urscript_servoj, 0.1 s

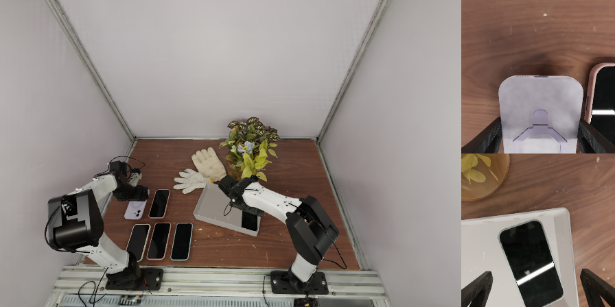R joints 43 98 67 -56 24 65, 273 -139 85, 32 -26 -91, -39 -91 13, 94. L joints 16 97 59 -38 4 16, 327 392 44, 23 0 -97, 0 -100 0, 76. Camera -111 -77 880, 65 3 -76, 2 -100 -2
servoj([0.7499, 1.7070, 1.1752, -0.9775, 0.4247, 1.1268]) # right
rq_move(2) # right
servoj([0.2817, 1.7010, 1.0225, -0.6688, 0.0683, 0.2773]) # left
rq_move(49) # left

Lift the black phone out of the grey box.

servoj([0.7879, 1.7490, 1.1466, -0.9258, 0.4208, 1.1689]) # right
rq_move(0) # right
rq_move(159) # left
